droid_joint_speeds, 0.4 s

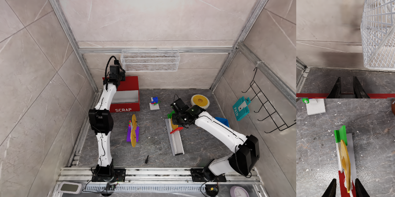R joints 37 86 75 -59 12 35, 291 -131 180, 39 3 -92, -1 -100 -4, 32. L joints -3 127 127 -27 -6 -2, 642 285 285, 89 6 -46, 6 -100 -1, 20. Camera -116 60 901, 64 0 -77, 0 -100 0

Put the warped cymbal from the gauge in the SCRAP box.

[-0.01, 0.03, -0.02, 0.00, -0.01, 0.00, 0.67, 0.00, 0.01, 0.03, -0.02, 0.00, 0.00, 0.81]
